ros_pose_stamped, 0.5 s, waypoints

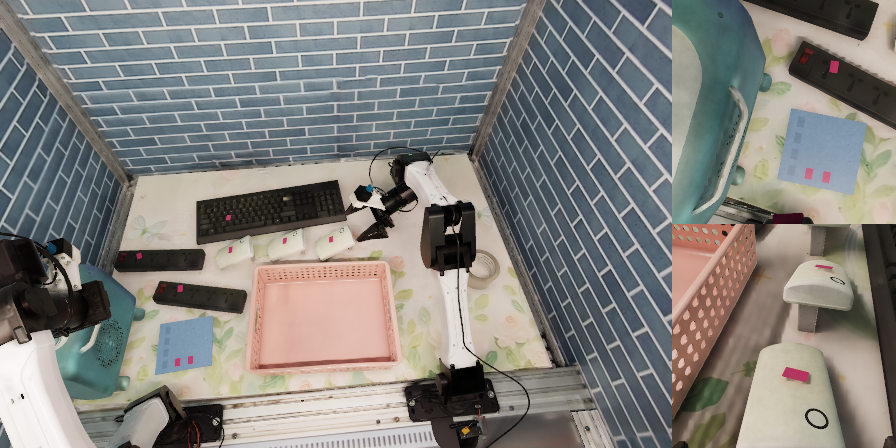R 426 -136 100, -21 84 -50, 97 23 -1, 87. L 166 368 287, 43 13 -89, 28 -96 -1, 11. Camera -119 -46 904, 57 -4 -82, -9 -100 -1
right_pose: {position: {x: 0.4264, y: -0.1363, z: 0.0996}, orientation: {x: -0.539, y: -0.677, z: -0.306, w: 0.396}}
right_gripper: {position: 0.0874}
left_pose: {position: {x: 0.1655, y: 0.3676, z: 0.2874}, orientation: {x: -0.963, y: -0.137, z: -0.228, w: 0.035}}
left_gripper: {position: 0.0107}

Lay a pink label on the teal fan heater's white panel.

right_pose: {position: {x: 0.4266, y: -0.1364, z: 0.0997}, orientation: {x: -0.539, y: -0.678, z: -0.306, w: 0.396}}
right_gripper: {position: 0.0877}
left_pose: {position: {x: 0.1542, y: 0.4167, z: 0.2987}, orientation: {x: -0.928, y: -0.276, z: -0.242, w: 0.067}}
left_gripper: {position: 0.0076}
